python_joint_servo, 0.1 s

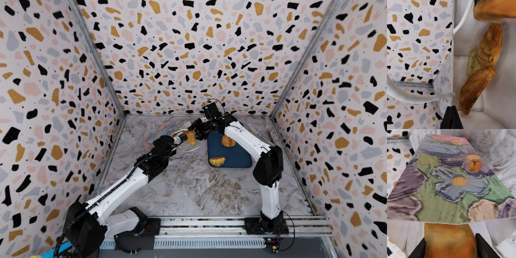R joints 34 119 114 -44 -27 71, 405 62 218, 22 70 -68, -36 -59 -73, 48. L joints -35 66 51 -15 -32 43, 341 180 247, 91 2 -42, -36 -51 -78, 2. Camera -133 64 896, 64 -2 -77, -1 -100 2
right.servo_j([0.597, 2.078, 1.984, -0.775, -0.470, 1.244])
right.gripper.move(0.048)
left.servo_j([-0.603, 1.151, 0.886, -0.258, -0.559, 0.757])
left.gripper.move(0.002)

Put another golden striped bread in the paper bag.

right.servo_j([0.607, 2.119, 1.976, -0.709, -0.472, 1.249])
right.gripper.move(0.042)
left.gripper.move(0.000)
